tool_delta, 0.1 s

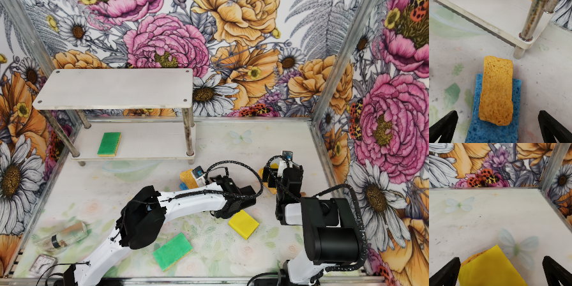R 258 779 538, 10 34 94, 99 -4 -9, 94. L -37 795 456, -45 55 71, 80 -11 59, 93. Camera 880, 1 77 64, 100 -1 0

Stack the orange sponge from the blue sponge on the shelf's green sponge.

R500500500 L503487502506506509501
